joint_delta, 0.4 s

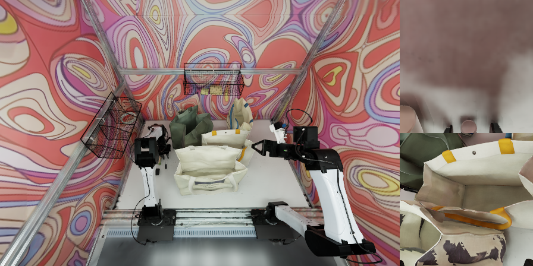R joints 3 60 83 -70 -31 11, 234 -209 349, 57 54 -62, 24 -83 -50, 92. L joints 2 132 102 -75 2 -6, 374 317 14, -28 -5 -96, 17 -99 0, 25. Camera -124 67 893, 63 1 -77, 0 -100 -1

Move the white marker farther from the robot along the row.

L500499489517502500475
